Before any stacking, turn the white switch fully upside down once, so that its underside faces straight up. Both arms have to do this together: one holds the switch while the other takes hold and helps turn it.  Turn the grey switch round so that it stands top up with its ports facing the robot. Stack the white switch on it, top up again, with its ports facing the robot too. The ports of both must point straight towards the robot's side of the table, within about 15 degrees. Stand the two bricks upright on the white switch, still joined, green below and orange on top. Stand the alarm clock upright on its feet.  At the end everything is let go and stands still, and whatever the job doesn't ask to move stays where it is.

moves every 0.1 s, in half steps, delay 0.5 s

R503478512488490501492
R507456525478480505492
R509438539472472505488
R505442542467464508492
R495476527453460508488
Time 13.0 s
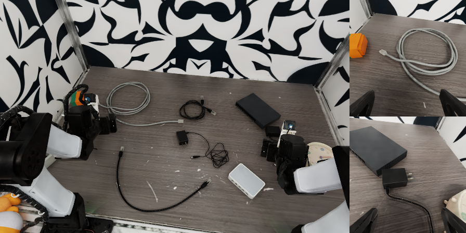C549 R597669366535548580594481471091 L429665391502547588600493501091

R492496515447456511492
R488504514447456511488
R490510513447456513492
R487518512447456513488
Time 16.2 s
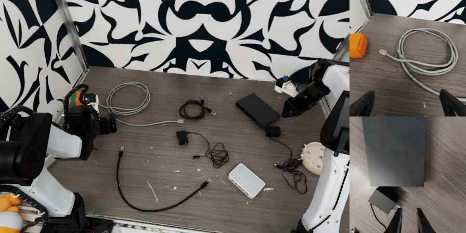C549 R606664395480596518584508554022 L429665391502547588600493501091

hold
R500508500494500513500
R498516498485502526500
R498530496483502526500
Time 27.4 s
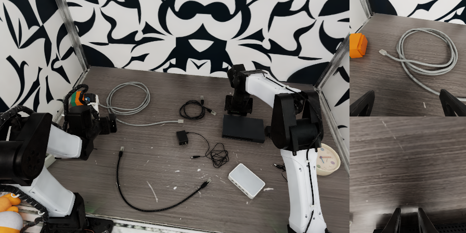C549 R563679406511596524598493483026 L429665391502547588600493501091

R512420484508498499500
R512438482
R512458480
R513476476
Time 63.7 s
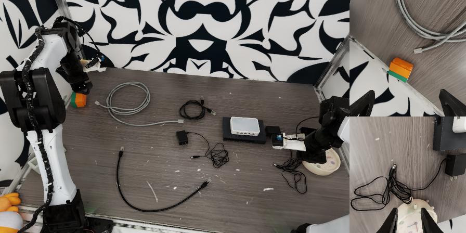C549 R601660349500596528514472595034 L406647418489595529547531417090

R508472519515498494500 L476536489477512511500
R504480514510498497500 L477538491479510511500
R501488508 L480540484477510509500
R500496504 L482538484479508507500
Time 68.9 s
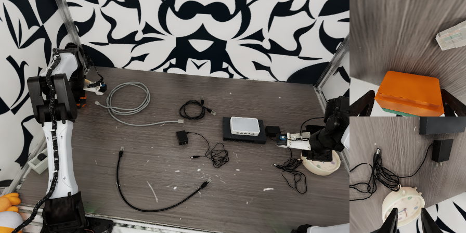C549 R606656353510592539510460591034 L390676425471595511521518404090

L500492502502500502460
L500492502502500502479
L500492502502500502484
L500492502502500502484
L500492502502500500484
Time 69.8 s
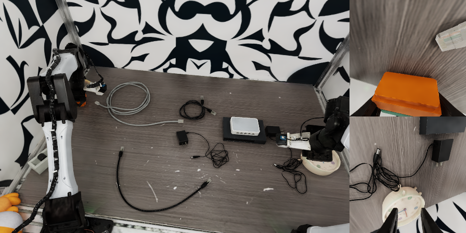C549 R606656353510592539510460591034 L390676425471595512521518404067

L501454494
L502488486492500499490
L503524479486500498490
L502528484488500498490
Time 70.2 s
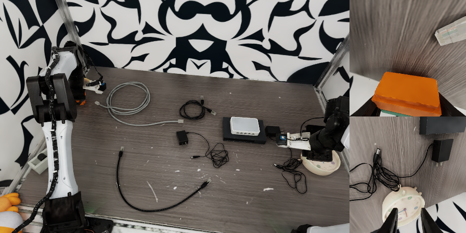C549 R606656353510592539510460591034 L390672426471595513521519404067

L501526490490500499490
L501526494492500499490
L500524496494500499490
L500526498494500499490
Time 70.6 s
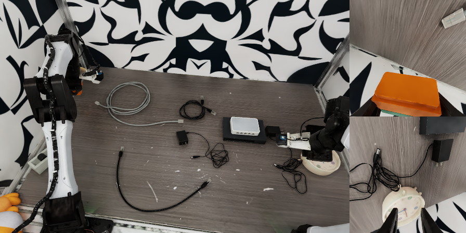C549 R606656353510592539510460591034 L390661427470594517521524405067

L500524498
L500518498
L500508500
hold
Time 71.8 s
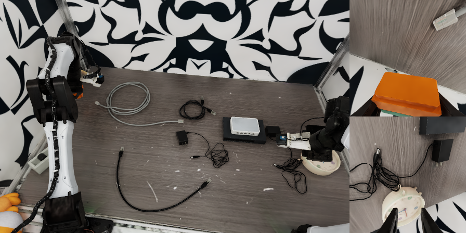C549 R606656353510592539510460591034 L390665426471595513521519404067

L580428514530494484490
L582430514532492482490
L594444496526490479490
L575454501522492483490
L579454504522492481490
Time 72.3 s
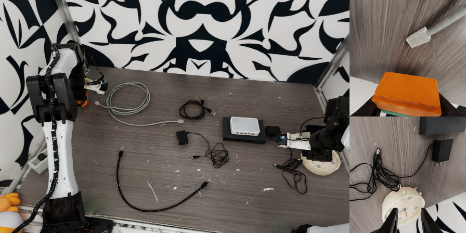C549 R606656353510592539510460591034 L396671419477597505524511403067

L583454500524490479490
L594454492523488477490
L578452498522490481490
L583448504524492479490
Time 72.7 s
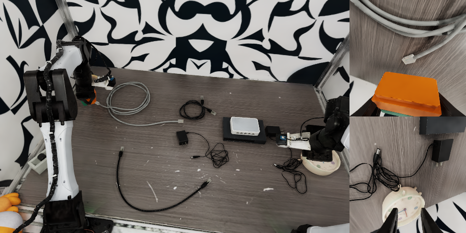C549 R606656353510592539510460591034 L407666419484598513527517405067

L585452502525490477490
L596456490523490475490
L578456496522492479490
L583452502523492477490
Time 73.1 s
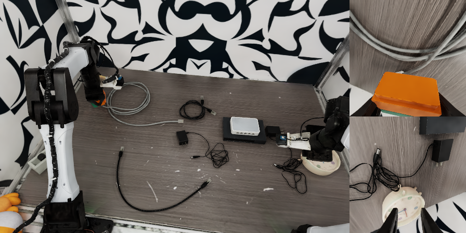C549 R606656353510592539510460591034 L418665416491598516531518407067

L585454502523490477490
L596456492523488473490
L578456498521492477490
L585454500523492475490
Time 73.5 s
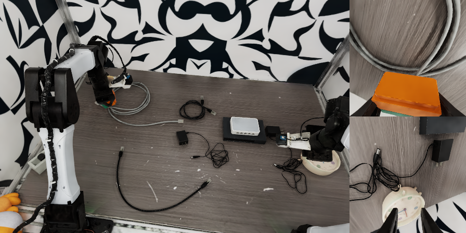C549 R606656353510592539510460591034 L430664414498598521536520409067

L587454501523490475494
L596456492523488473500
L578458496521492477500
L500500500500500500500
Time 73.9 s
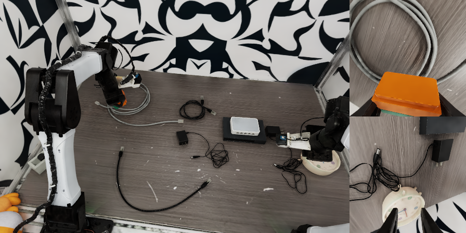C549 R606656353510592539510460591034 L441662412505597526540521411062

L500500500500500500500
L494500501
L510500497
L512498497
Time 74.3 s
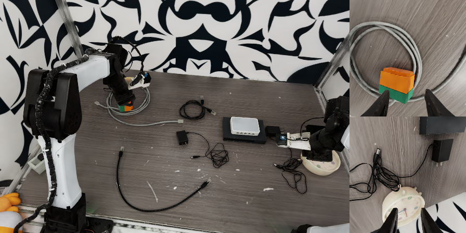C549 R606656353510592539510460591034 L452661409512594531545522413051

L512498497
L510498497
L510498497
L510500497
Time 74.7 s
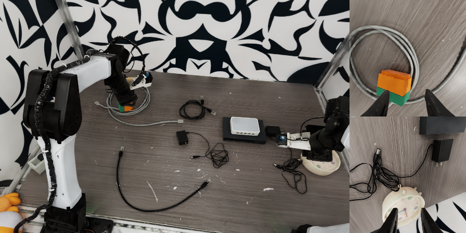C549 R606656353510592539510460591034 L453661409513594531546522414051

L506498497
L502498500
L498496502
L499494504
L499494504
L499492504
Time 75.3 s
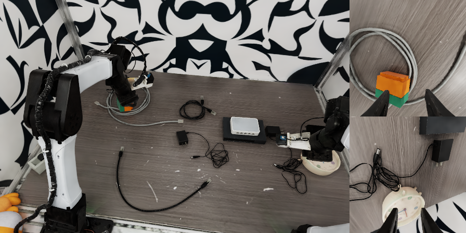C549 R606656353510592539510460591034 L454661409513594530545522413051

L499492504
L498492502
L498492502
L498492502
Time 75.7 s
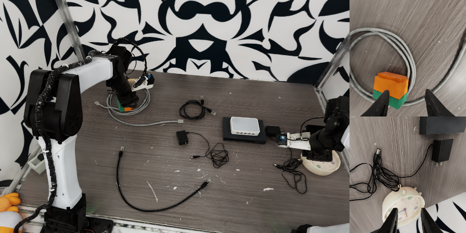C549 R606656353510592539510460591034 L454662408513595530544522413051

L485484508494502485510
L471476514488504471510
L460474519483506458516
L458490517476508453511
L468524504466514450515
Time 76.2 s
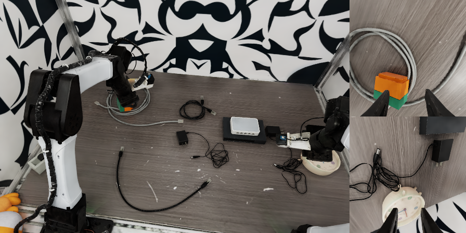C549 R606656353510592539510460591034 L454662409513594530545522413051

L481540492461520446510
L488546487463520446515
L490544487465520444511
L510556483472516455506
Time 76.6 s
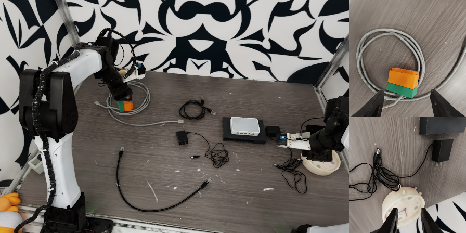C549 R606656353510592539510460591034 L448654413523592532550517415068

L528566480477514464500
L537558471483512474500
L542556479485510480500
L538558483488508485500
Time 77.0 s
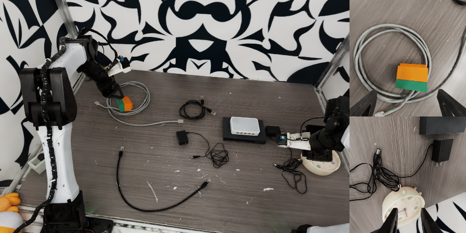C549 R606656353510592539510460591034 L440658418543588520548496413087

L539560489490506487500
L533556488490506487500
L529550490491504489500
L527546491491504489500
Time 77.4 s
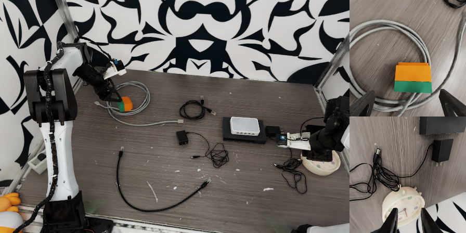C549 R606656353510592539510460591034 L439663417554583513545485412090

L527548489489502489500
L529550486487502490500
L529550486487502490500
L527550487487502490500
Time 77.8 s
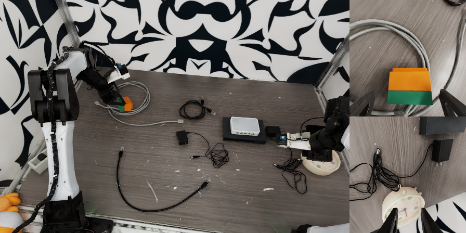C549 R606656353510592539510460591034 L442667417555583512543485411090

L522546485487504490500
L520542483487504490500
L518538484487502490500
L518534484487502490500
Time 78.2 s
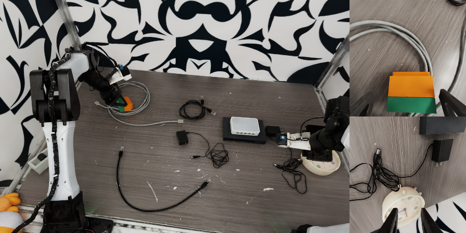C549 R606656353510592539510460591034 L444669418555582513543486411090

L518534484487504490500
L518534482487504490500
L516530482489504491500
L513514488493502493500
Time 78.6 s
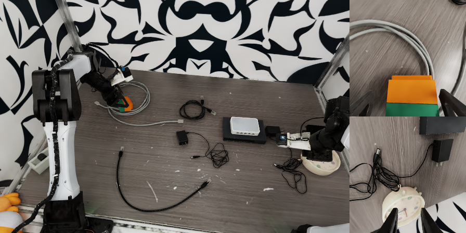C549 R606656353510592539510460591034 L444671418555582513543485411090

L507500493
L503498496
hold
hold
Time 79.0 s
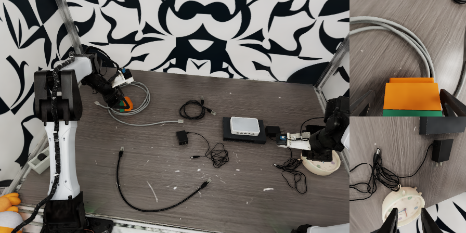C549 R606656353510592539510460591034 L445674418557582510542482411090

hold
hold
L498500498500500502461
L498500498500500502461
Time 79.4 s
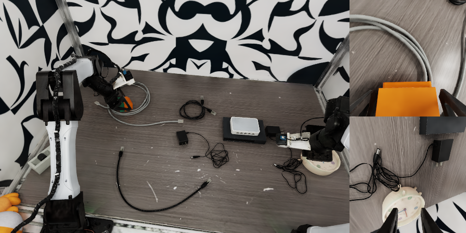C549 R606656353510592539510460591034 L447675417559580509541479411090

L498500500500500502479
L498500500500500502488
L498500500500500502488
L498500500500500502488
R472490505497500510500 L498480500
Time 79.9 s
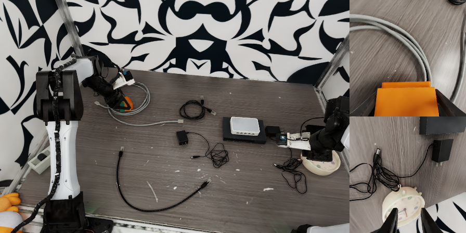C549 R606656353510592539510460591034 L447675416559580508541479411068

R445480513492502519500 L500460498502500500490
R426470519489502528500 L502442498
R412468519488502532505 L507426495510500499490
R408474509484504534505 L513412494520498498490
R408478503480506537500 L519404494526498497490
R406476504478506537500 L527404493536498496490
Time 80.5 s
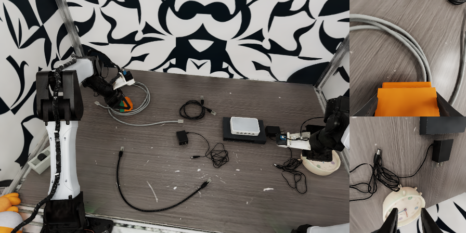C549 R605655354508592538511461591034 L447675416560580508541478411064

R406474504478506537500 L534410498543496493490
R407474501480504537500 L538418495545496490490
R405472502480504537506 L541418503551494488490
R405472502479504539506 L542414511555494487490
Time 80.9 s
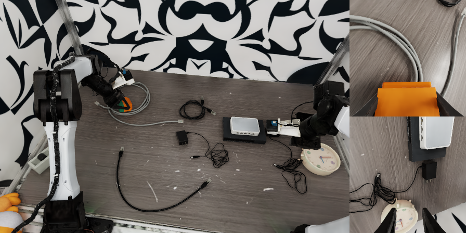C549 R593649359496593535515466593038 L448671412560580507541477412064

R404470504478504537500 L542412511555494487490
R404470504479504539500 L542408515557494487490
R402470502479504539500 L542406513557496485490
R405470502479504539500 L540406511557496485490
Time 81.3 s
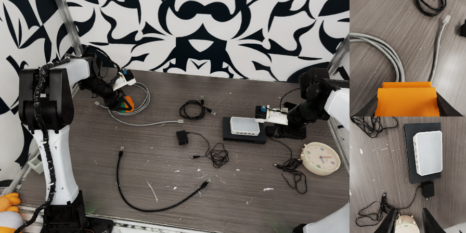C549 R580645363482594529520475595039 L452664405561578516540487409064

R404468504477504539505 L540404511557496485490
R402466504477504539505 L541402509559494485490
R404464504479504539500 L541402509559494485490
R402464502479502539500 L539400507559494487490
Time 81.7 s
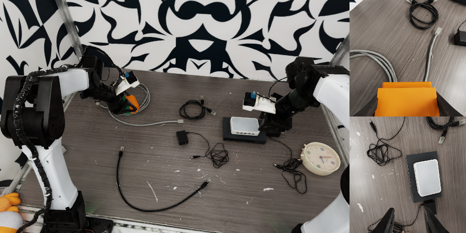C549 R567640366468592523524485596044 L458658401563572530542502409064

R402462504477502539500 L535396510559492487490
R404462506477502539500 L531396510559490487490
R404462506477502539506 L531396508561488486490
R404462504477502539506 L531394508561488486490
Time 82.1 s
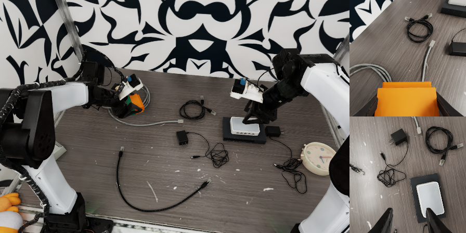C549 R554635370454587517527496596048 L465652396566562542542516411064

R404460506479502539500 L531392508561488486490
R402458506479500539500 L529386506561488484490
R403456512479500541500 L529384505563486484490
R403454514481500541500 L526384501562486482490
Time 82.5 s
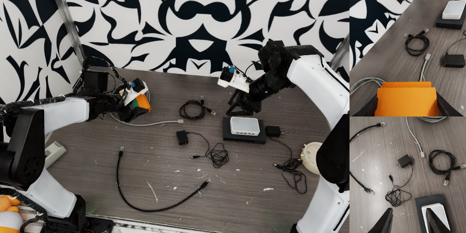C549 R540631373441580512528507596049 L472645391569550552543529414064

R403454516481500541505 L528382499562486480490
R403452516481500541505 L524380499562486480490
R407452516485500540500 L522378497560486478490
R431462511488500532500 L510386503552486479490
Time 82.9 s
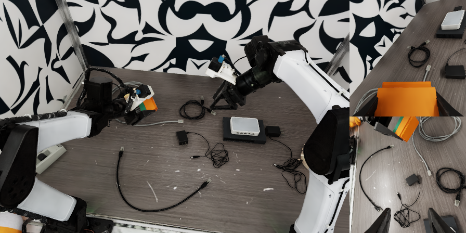C549 R527626376429571506527519594054 L478640387570538560544543421064

R441464509490500530500 L506390503548486480490
R447466511491498527500 L502394504546486480490
R449468510493498525500 L504400500544488480490
R451470508495496523500 L502404500542490483490
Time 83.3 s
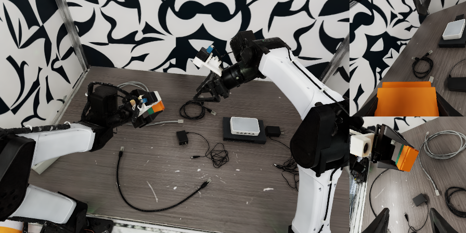C549 R514622379419559502524530592058 L484634384571525566545555430064

R458470505497496521500 L500406500538490483490
R462472505498496518500 L498410502536490483490
R468474504498496516500 L498414500534490484490
R468476502498494516500 L496418500532490484490
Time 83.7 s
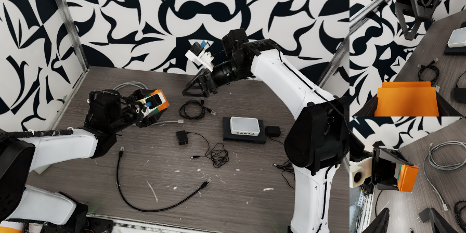C549 R506619381414550501523538590058 L488629382571515569548562438064

R468478502498494516500 L496420499532492484490
R470480500500494514500 L496420499530492484490
R476482499501494512500 L494424501528492484490
R482484498501494512500 L492426503526492485490
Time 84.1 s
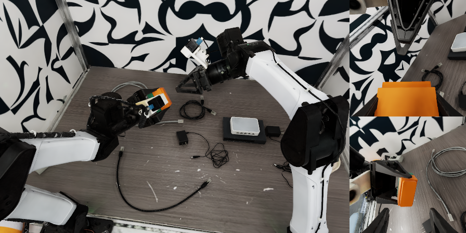C549 R502617382411545500521542588058 L490626381571509570549566443064

R486486498501494510500 L488430503524492485490
R488488498503494508500 L488432503522492485490
R487490496503494508500 L490434503522492485490
R487490496503494508500 L490438503520494485490
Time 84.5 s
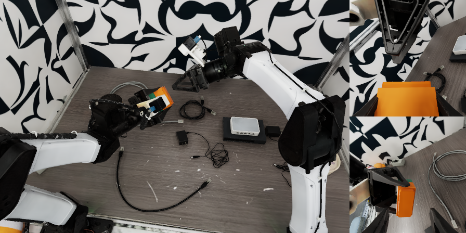C549 R499615383409542500520544587058 L491624380571505571549568445064

R489490495503494506500 L494446501517496488490
R492494497500496504500 L496460500513498490490
R496496499 L498474500507500493490
L500486500
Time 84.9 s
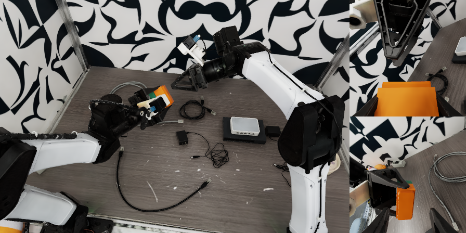C549 R498615383409541500520544587058 L491622380570503572551569448064

L502496502
hold
hold
hold
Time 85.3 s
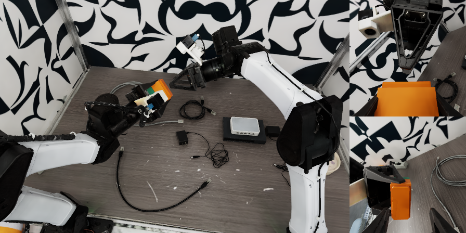C549 R497614383408538498516544588058 L489616380568494573555570454064

hold
R482508488
R465516478
R465518478500500500500
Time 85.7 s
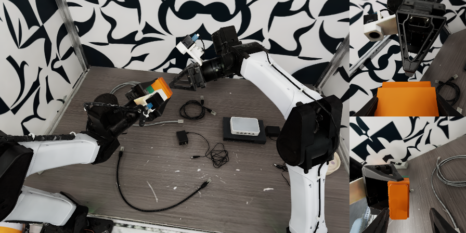C549 R497614383407538498516544588058 L489615380568493573556570455064

R467508480
R469498480506502499500 L502496500
R463500474506502499500 L504494498
R462502472506500497500 L505496495
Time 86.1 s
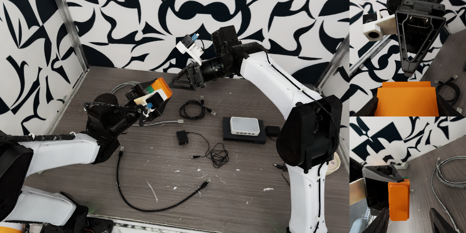C549 R495614382407537497515545588058 L489615380568492573556570455064

R458504471 L509496495
R456508469 L511496493
R451510466 L513494490502506500490
R449514464501496496500 L515494488502508500490
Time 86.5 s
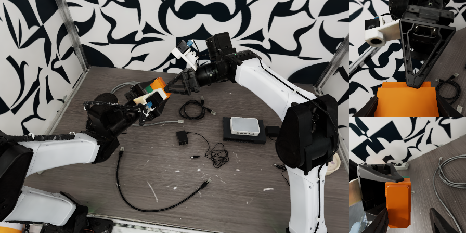C549 R492617382407536498515546588058 L488615381566494575557569455064

R447518462500494496500 L517496488502510500490
R449518460500494496500 L520496485502512500490
R450518458497492494500 L522494483504514500490
R468516472499496494500 L515496488502510500490
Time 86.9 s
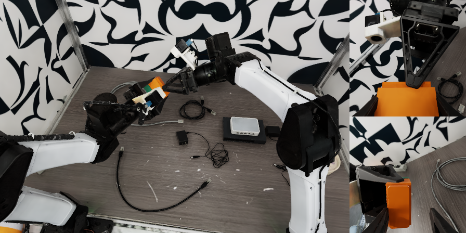C549 R491617383407536500517544588058 L487615382564494576558569457064

R502514504499506494500 L500506500
R517514520499510494500 L495510505
R517514520499510494500 L493510505
R514514514500508496500 L493508505
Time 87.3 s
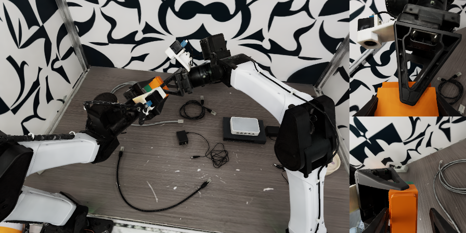C549 R485617379406535497514544589058 L488615381566493575557569456064

R507512507500506496500 L495508505
R502508502 L496508502
R500496500 L496508502
R500492500 L496506502
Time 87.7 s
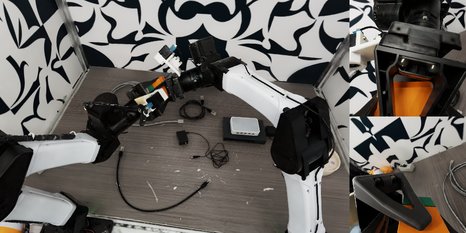C549 R481617376407536494511544589058 L490614380569492572556570455064

R500492498 L496506502
R500492498 L498506500
R500492498 L498506500
R500492496 L498506500
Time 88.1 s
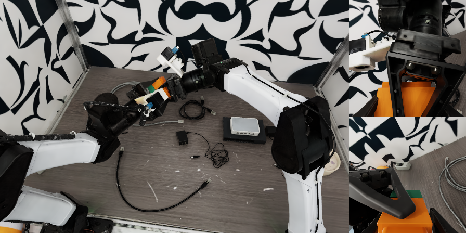C549 R483620377408538497515545588058 L490614380569492572555570455064

R500494496 L498506500
R500494496 L498506500
R500494496 L500506500
R500492498 L500506500
R500492498 L500506500
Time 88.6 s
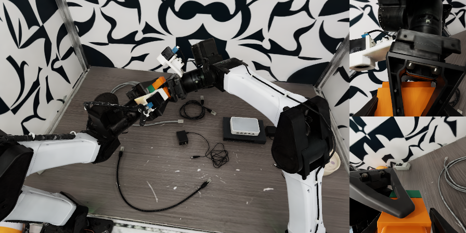C549 R483620378408538497515544588058 L490614380569492572556570455064

R500492498 L498504500
R500492498 L498504500
R500494498
R500496498
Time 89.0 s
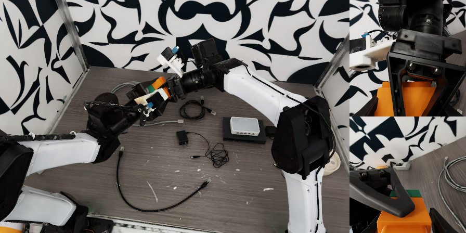C549 R483620378408538497515544588058 L490614380569492572556570455064

hold
hold
hold
hold
R500500500500500500461
